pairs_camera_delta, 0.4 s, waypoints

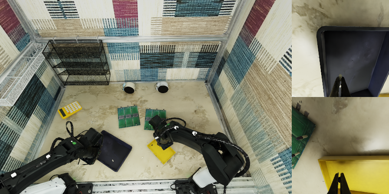R 87 256 882, -4 44 90, 52 77 -36, 3. L -256 302 822, 10 41 91, 46 -83 32, 3. Camera 884, -1 -63 -77

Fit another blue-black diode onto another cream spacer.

R: position x=-18 y=-34 z=-20 rotation rx=+18.5 ry=-12.4 rz=-11.2 grip=-3 | L: position x=+20 y=-33 z=-3 rotation rx=+17.7 ry=+10.7 rz=+11.3 grip=-3
